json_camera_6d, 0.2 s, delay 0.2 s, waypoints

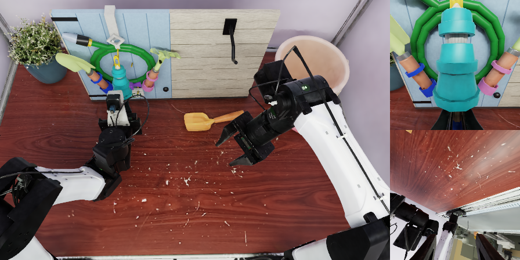R 76 51 683, -58 48 65, 58 81 -8, 47. L -194 -79 805, -5 -86 50, 100 -2 6, 11. Camera 861, 5 -44 -90
{"right": {"position": [0.076, 0.051, 0.683], "rotation": [0.564, -0.335, 0.754, 0.584, 0.808, -0.078], "gripper": 0.047}, "left": {"position": [-0.194, -0.079, 0.805], "rotation": [0.044, -0.503, -0.863, 0.998, -0.022, 0.064], "gripper": 0.011}}

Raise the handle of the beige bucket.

{"right": {"position": [0.076, 0.051, 0.682], "rotation": [0.565, -0.336, 0.754, 0.579, 0.812, -0.072], "gripper": 0.047}, "left": {"position": [-0.195, -0.087, 0.813], "rotation": [0.037, -0.506, -0.861, 0.998, -0.026, 0.057], "gripper": 0.000}}
